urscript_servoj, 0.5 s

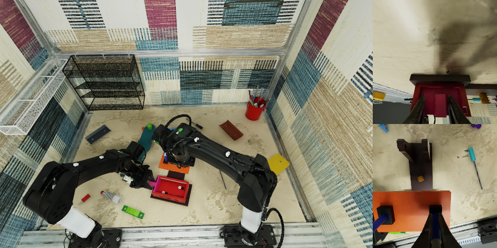R joints 53 101 97 -79 14 66, 247 -55 187, 24 -8 -97, -25 -97 1, 10. L joints -28 92 49 -39 30 -105, 208 98 48, -15 -50 -85, 96 -26 -1, 32. Camera -122 -65 881, 63 0 -77, -3 -100 -2
servoj([0.9207, 1.7708, 1.6906, -1.3863, 0.2481, 1.1546]) # right
rq_move(228) # right
servoj([-0.4851, 1.6128, 0.8555, -0.6809, 0.5298, -1.8243]) # left
rq_move(168) # left

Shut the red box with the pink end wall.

rq_move(255) # right
servoj([-0.4834, 1.6165, 0.8542, -0.6568, 0.5318, -1.8347]) # left
rq_move(230) # left
